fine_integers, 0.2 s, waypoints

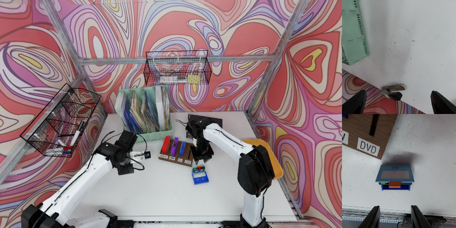R 273 -122 120, -17 -2 -99, 17 -98 -1, 39. L 259 246 163, 37 13 -92, -91 -15 -39, 85. Camera -89 3 843, 70 3 -71, 1 -100 -3
27307,-12212,11980,31123,2734,-2704,3905,25876,24555,16309,-21341,17796,-2854,8511

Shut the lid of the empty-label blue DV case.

27148,-12026,7843,31127,2559,-2658,3590,25834,24653,16300,-21252,17896,-2826,8628
